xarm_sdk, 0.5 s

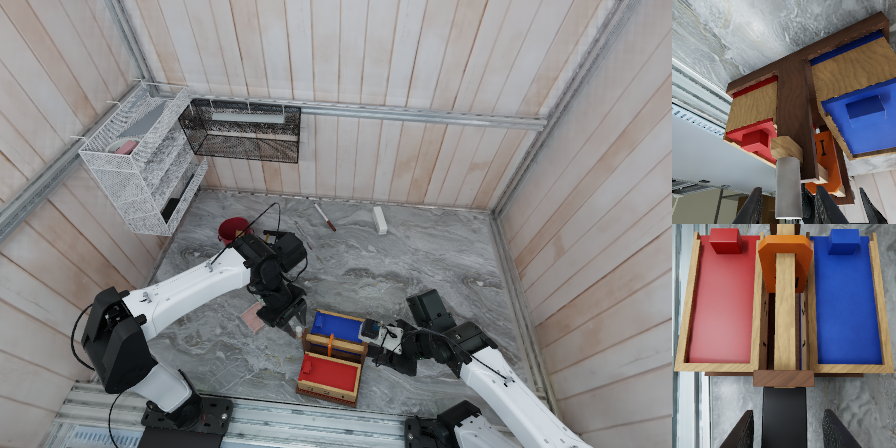R 145 -130 134, 9 61 -79, 99 -14 0, 41. L 170 62 165, -27 -39 -88, 82 -58 0, 33. Camera -106 -41 880, 64 4 -77, 9 -100 2
right.set_servo_cartesian([145.2, -129.5, 133.7, 179.7, -37.9, 82.2])
right.set_gripper_position(380)
left.set_servo_cartesian([170.4, 62.3, 164.6, 179.9, 28.3, 54.8])
left.set_gripper_position(300)

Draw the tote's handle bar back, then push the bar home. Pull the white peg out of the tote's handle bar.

right.set_servo_cartesian([145.0, -129.7, 133.1, 179.7, -37.8, 82.2])
right.set_gripper_position(126)
left.set_servo_cartesian([169.4, 61.0, 164.2, 179.7, 28.3, 54.5])
left.set_gripper_position(21)
